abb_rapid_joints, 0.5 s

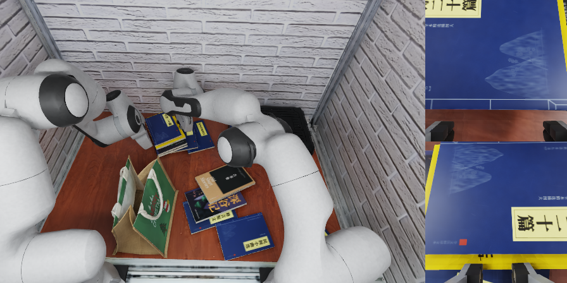R joints 22 66 13 -56 -3 121 -42, 664 100 60, -9 14 -99, 90 44 -2, 25. L joints 9 36 -13 -120 -20 161 126, 589 247 44, 10 -25 -96, -90 -44 2, 78. Camera -115 -40 891, 63 -1 -78, 1 -100 3
T_ROB_R: MoveAbsJ [22.1,66.2,12.9,-56.1,-2.8,120.7,-42.2], vmax, fine, tool0;
T_ROB_R: g_MoveTo 24.7;
T_ROB_L: MoveAbsJ [9.0,35.7,-13.5,-120.4,-20.3,160.7,126.0], vmax, fine, tool0;
T_ROB_L: g_MoveTo 78.0;

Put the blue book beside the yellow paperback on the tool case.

T_ROB_R: MoveAbsJ [22.4,67.6,12.9,-54.5,-2.8,120.8,-42.2], vmax, fine, tool0;
T_ROB_R: g_MoveTo 26.0;
T_ROB_L: MoveAbsJ [8.4,37.1,-13.2,-119.0,-20.1,161.3,125.7], vmax, fine, tool0;
